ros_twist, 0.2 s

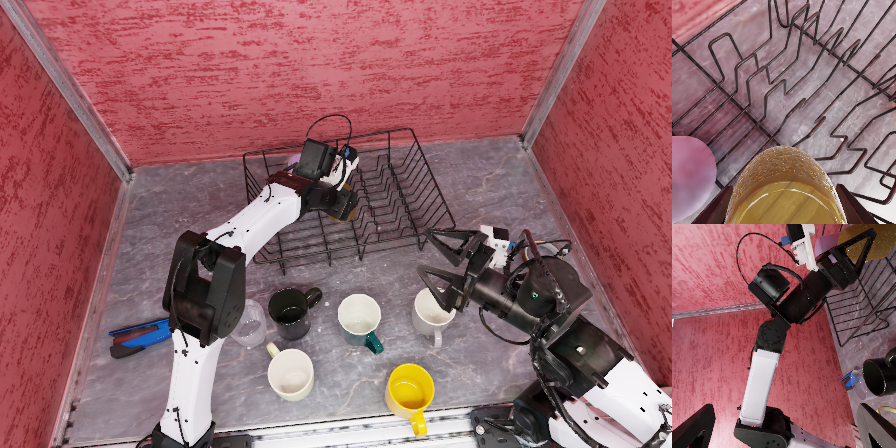R 229 -124 292, 71 70 -10, -14 1 -99, 94. L 494 -9 115, 48 -43 -77, -66 -75 1, 67. Camera -82 43 854, 56 -4 -83, -9 -100 -2

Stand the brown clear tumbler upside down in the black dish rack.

right_twist: {linear: {x: 0.000, y: 0.000, z: 0.000}, angular: {x: 0.00, y: 0.00, z: 0.00}}
right_gripper: {position: 0.094}
left_twist: {linear: {x: -0.001, y: 0.001, z: -0.033}, angular: {x: -0.02, y: -0.02, z: 0.01}}
left_gripper: {position: 0.026}
